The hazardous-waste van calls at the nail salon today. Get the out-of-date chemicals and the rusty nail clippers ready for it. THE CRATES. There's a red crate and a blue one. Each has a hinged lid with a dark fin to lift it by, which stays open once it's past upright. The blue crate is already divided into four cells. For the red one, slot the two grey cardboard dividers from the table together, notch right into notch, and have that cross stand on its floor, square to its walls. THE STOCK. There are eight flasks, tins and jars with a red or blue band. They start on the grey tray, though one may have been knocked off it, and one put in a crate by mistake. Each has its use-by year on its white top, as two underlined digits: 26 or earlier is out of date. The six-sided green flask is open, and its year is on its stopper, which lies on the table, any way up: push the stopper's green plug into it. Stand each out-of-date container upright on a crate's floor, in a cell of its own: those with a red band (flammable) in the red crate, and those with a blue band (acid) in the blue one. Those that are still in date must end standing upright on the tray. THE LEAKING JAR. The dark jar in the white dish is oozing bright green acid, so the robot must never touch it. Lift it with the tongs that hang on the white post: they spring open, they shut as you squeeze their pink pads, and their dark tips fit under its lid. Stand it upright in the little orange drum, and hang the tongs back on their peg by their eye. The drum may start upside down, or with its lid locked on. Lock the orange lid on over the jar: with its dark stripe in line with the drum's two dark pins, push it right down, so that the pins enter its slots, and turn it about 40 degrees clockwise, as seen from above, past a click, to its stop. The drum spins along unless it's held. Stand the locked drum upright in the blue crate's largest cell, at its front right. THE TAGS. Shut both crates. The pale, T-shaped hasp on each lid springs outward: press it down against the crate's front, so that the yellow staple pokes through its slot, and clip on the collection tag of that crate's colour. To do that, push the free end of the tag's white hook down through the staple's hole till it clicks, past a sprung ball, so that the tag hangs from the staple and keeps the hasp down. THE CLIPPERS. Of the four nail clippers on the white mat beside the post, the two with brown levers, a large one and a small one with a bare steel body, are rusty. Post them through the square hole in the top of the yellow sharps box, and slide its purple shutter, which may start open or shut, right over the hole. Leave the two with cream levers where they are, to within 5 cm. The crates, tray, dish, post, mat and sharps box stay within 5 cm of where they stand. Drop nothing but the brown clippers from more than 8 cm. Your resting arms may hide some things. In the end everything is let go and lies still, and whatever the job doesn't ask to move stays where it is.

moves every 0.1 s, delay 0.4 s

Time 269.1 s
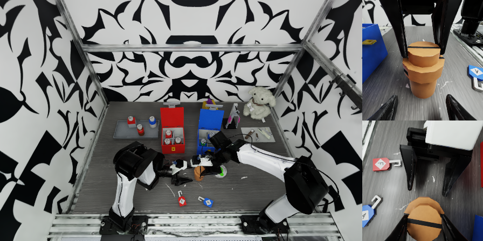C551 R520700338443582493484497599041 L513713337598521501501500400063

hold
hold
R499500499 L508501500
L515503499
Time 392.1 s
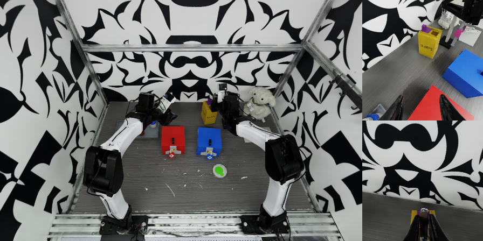C551 R544661428481522596598500519011 L489667398564552556566500425046

R500479504513498504500
R500474504513499504500
R500472503513499504500
R500473503513499504500
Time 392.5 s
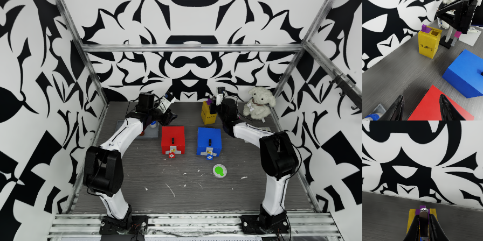C551 R544668430481521596598500519011 L489667398564552556566500425046

R500475503512499504500
R500478503512499504500
R500479503511499504500
R500475503512499504500
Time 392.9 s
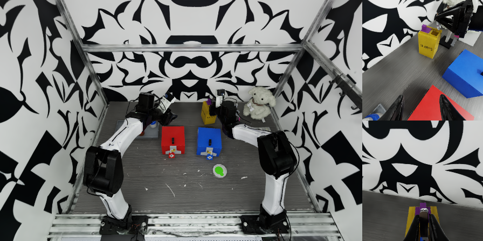C551 R544670430481520596598500520011 L489667398564552556566500425046

R500471503512499504500
R500468503512499504500
R500468503512499504500
R501469503511499503500
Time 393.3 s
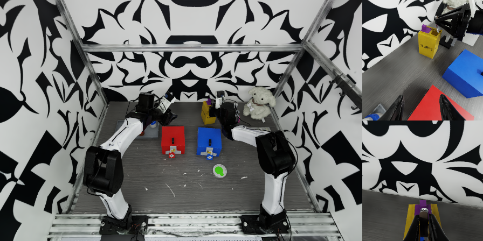C551 R544673430481519596598500520011 L489667398564552556566500425046

R501469502511499503500
R501472502510499503500
R500475502509499503500
R500479501507499502500
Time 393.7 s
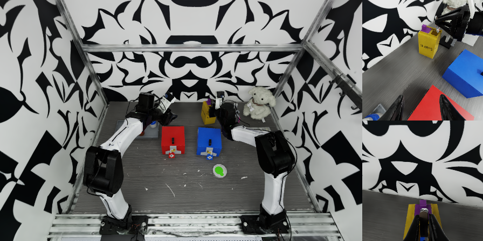C551 R544673430481518596598500520011 L489667398564552556566500425046

R499484500505499501500
R499489500
R500492500
R500493500
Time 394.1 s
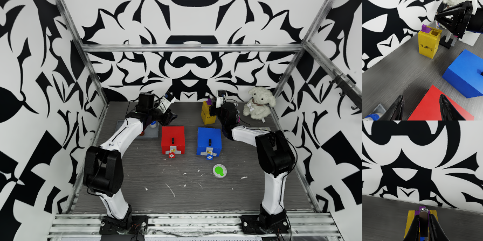C551 R544669431480512597598501520011 L489667398564552556566500425046

R500494500
R500494500
R501494500
R501494500
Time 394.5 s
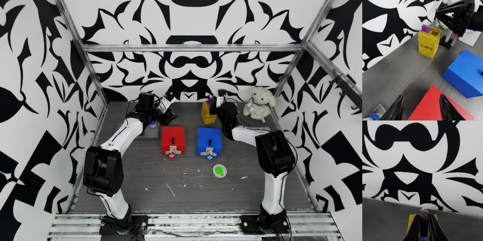C551 R544668431479510597598501521011 L489667398564552556566500425046

R500495500
R500495500
R500496499
R500498499
hold
R500503500
R500504500
R500504500
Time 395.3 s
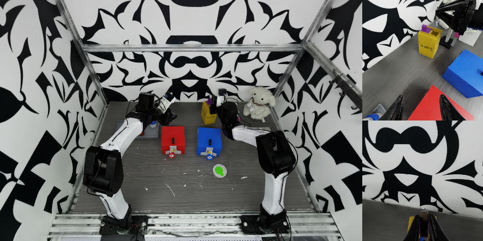C551 R544666431479508597598501521011 L489667398564552556566500425046

R500504500
R500503500
R500503500
R500502500
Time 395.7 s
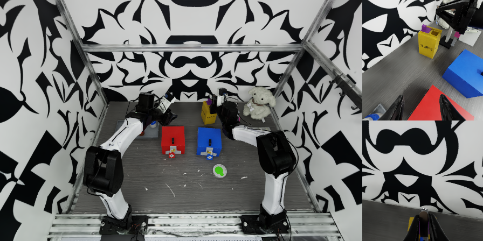C551 R544665431479508597598501521011 L489667399564552556566500425046

R500502500
R499508500
R499512499
R499515499499501500500
R499515499
R499519499
R498522499
R498525498
R498528499
R498529499497500500500
R498528500497500500500
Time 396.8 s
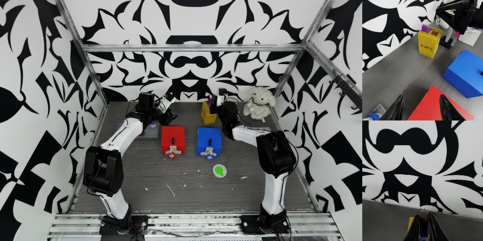C551 R544665431479508597598501521011 L489667399564552556566500425046

R498526500497500500500
R497525499
R497525499497500500500
R497525499497500500500
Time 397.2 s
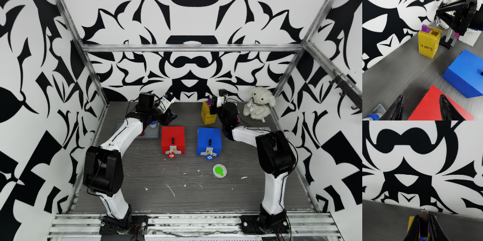C551 R544666431479507598598501521011 L489667399564552556566500425046

R499522500497500500500
R500513500
hold
R499495500
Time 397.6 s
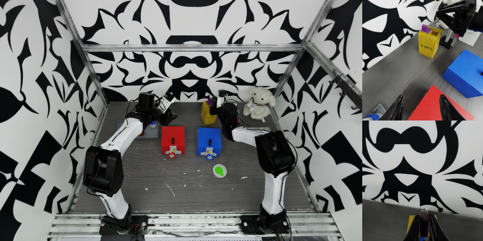C551 R544668430479508597598501521011 L489667399564552556566500425046

R500495500
R500497500
hold
hold
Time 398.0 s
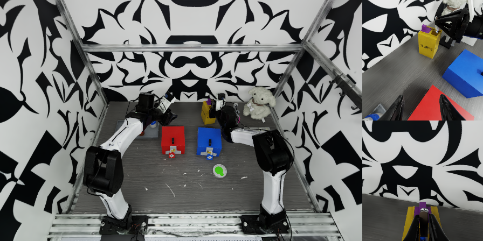C551 R544674430479510597598501521011 L489667399564552556566500425046

R499498503
R497497505499500499500
R497497505
R498497505
R498500503
R498502503
R498502503
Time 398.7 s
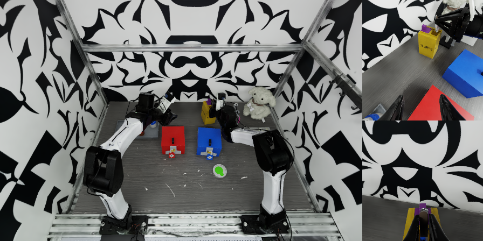C551 R544673431479509597598502521011 L489667399564552556566500425046

R498502503
R498502502
R499503501
R499504501
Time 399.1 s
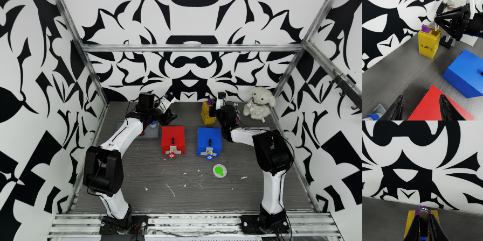C551 R544672431479509597598502521011 L489667399564552556566500425046

R499503500
hold
hold
R499498500
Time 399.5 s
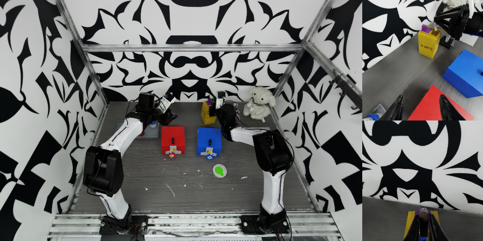C551 R544672432479510597598502521011 L489667399564552556566500425046

R500498500
R500498500
R500498500
R500498500
R500498500
R500498500
R500498500
R500498501
R500502501
R500507501
R500511500
R500513500
R500512500
R500512499
R501513498
